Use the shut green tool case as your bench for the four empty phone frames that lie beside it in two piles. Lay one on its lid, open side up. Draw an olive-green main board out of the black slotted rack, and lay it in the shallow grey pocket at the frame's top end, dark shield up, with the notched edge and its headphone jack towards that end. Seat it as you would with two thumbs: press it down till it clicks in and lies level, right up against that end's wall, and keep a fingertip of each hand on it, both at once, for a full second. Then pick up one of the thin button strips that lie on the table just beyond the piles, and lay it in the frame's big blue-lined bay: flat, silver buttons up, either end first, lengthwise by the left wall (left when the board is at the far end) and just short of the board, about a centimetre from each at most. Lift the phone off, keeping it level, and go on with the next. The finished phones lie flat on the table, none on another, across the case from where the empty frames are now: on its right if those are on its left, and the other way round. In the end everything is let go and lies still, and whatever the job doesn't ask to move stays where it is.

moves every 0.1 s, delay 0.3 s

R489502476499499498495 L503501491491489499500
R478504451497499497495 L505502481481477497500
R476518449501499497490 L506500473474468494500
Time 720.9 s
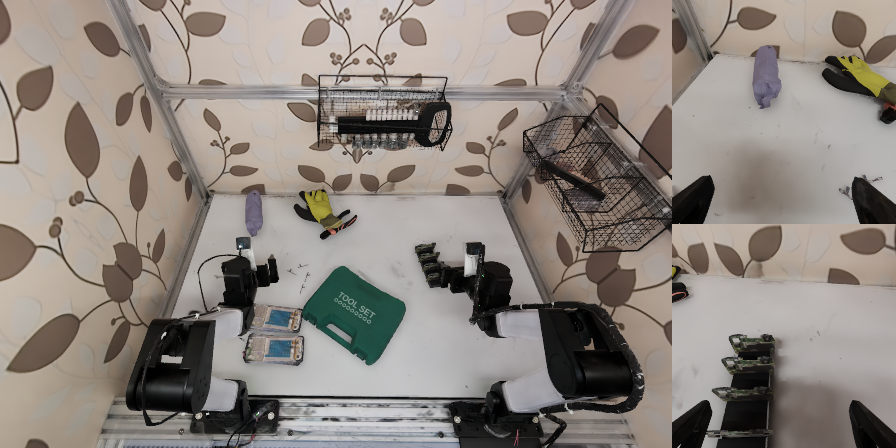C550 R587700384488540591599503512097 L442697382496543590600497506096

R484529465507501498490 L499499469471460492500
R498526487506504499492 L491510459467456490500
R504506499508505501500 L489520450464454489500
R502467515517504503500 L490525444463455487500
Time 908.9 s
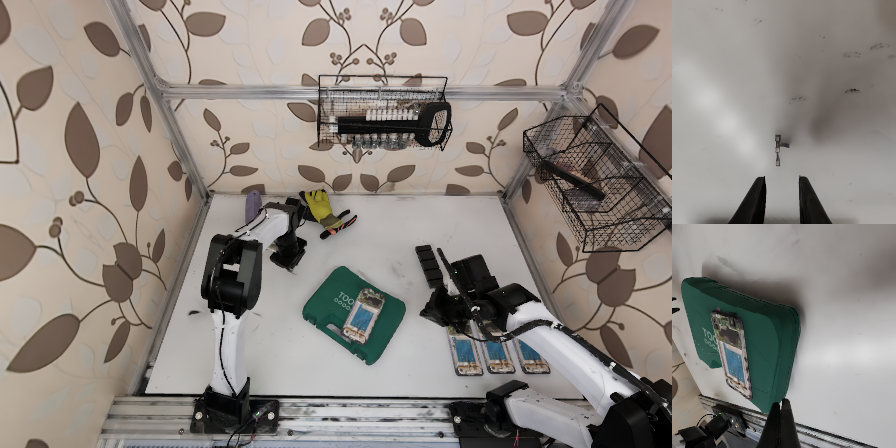C550 R554695341451583526573555460000 L468714386502600502550497587022

L498520496496499502500
L498520496496499502500
L497520495496499502500
L498517496497499502500
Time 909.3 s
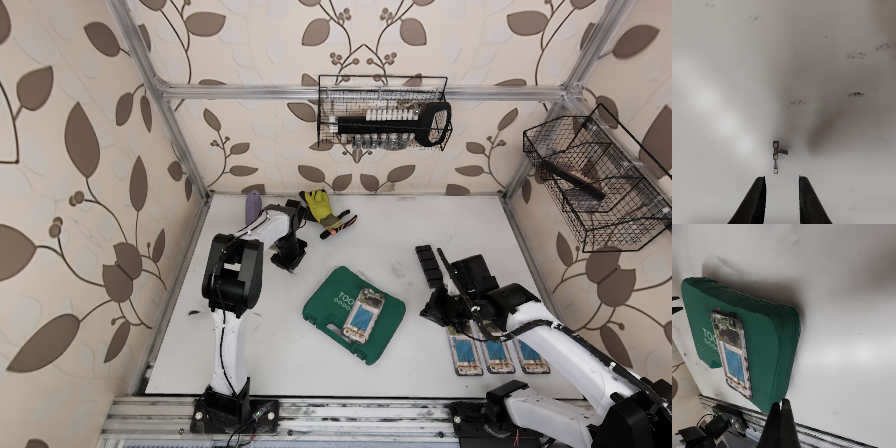C550 R554695341451583526573555460000 L468716387503600503550496587022

L498511497
L499504500
hold
hold
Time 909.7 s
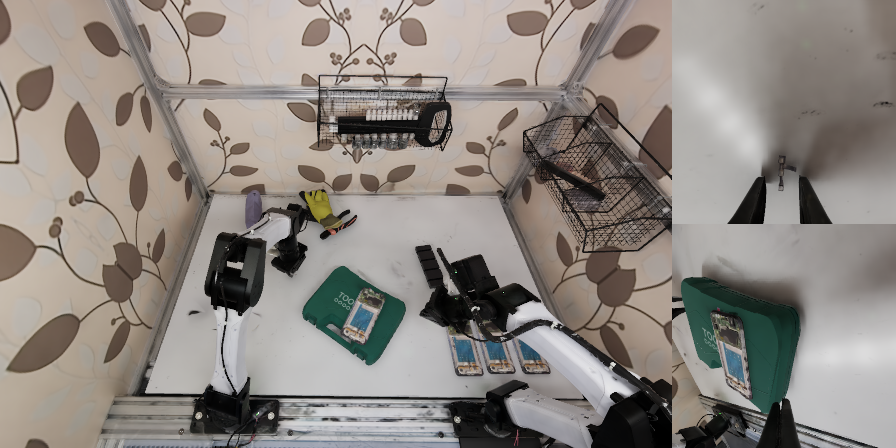C550 R554695341451583526573555460000 L468720385501600499549500587022

hold
hold
hold
L500501499
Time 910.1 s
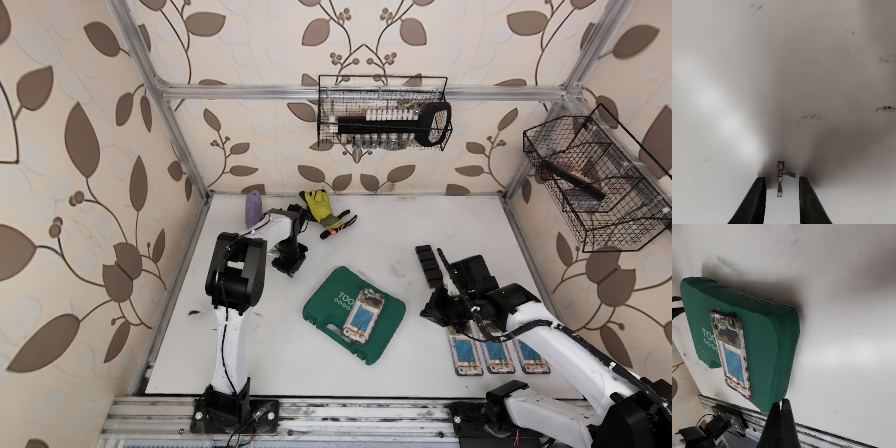C550 R554695340451583526573555460000 L468721386501600500549500587022

L500502499
L500503499
L500502499
L500502499499500500495
L500502499499500500495
L499502499499500500490
L499502498499500500491
L499502498499500500493
L499502498499500500495
L499502498499500500495
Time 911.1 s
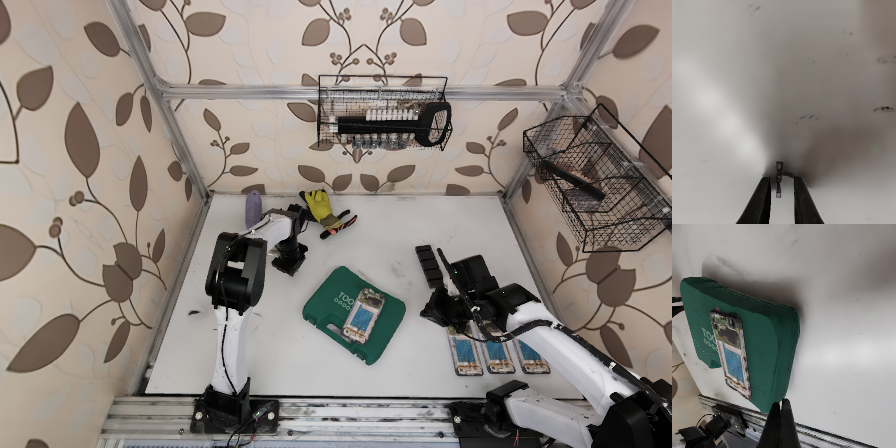C550 R554695340451583526573555460000 L468721386501600500549499587013

L499502498
L499502498
L500502498
L499502498
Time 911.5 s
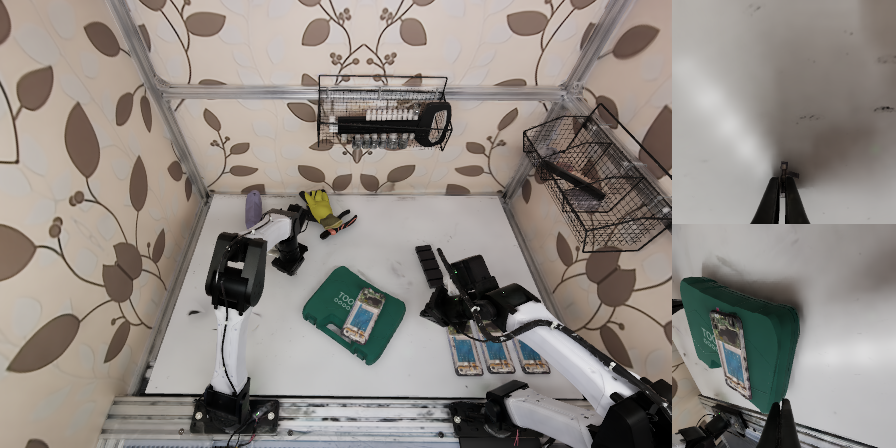C550 R554695340451583526573555460000 L468721386501600500549499587003

L499494498499500500505
L499486498
L500462498
L500437499
L508419499502507499500
L516411494504514498500
L531430474503529498500
L544450461502541498500
